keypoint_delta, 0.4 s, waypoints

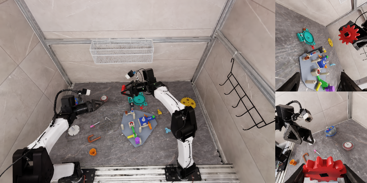R -89 625 528, -96 28 3, 13 35 93, 65. L -239 674 456, 78 32 53, 54 -78 -32, 68. Camera 896, -1 77 64, 100 1 0

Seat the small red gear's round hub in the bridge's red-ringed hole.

R521491458520578584595600504 L482542456482571487497465517
